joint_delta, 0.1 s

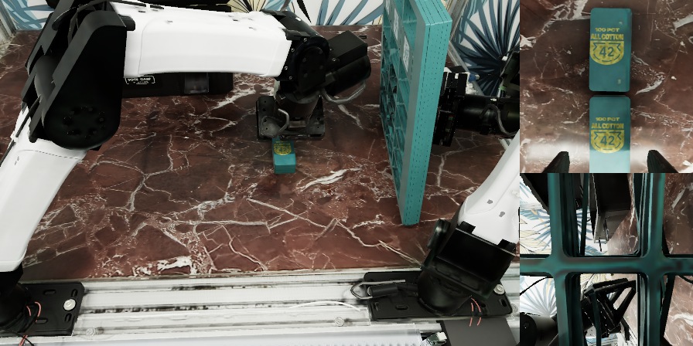R joints -34 107 55 -79 -77 -42, 277 -293 137, 42 89 -17, -10 -14 -98, 50. L joints -64 133 114 -61 -23 -63, 278 -105 72, 41 3 -91, 3 -100 -2, 59. Camera -201 -38 563, 62 -3 -78, -4 -100 1

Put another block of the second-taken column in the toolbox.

R498496505521564453457 L505507487524502509501
